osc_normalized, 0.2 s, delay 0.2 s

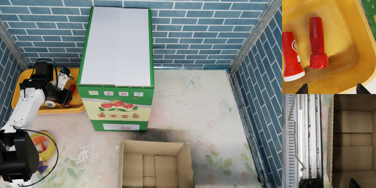R 43 -146 217, 15 51 -85, 99 -2 16, 50. L 492 306 131, 40 -11 -91, -35 -94 -4, 61. Camera -5 5 963, 52 -5 -85, -2 -100 4

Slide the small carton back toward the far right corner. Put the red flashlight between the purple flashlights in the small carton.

[-0.005, -0.002, 0.004, 0.001, 0.012, 0.015, -0.08, 0.128, -0.006, -0.090, -0.020, -0.025, -0.015, -0.29]
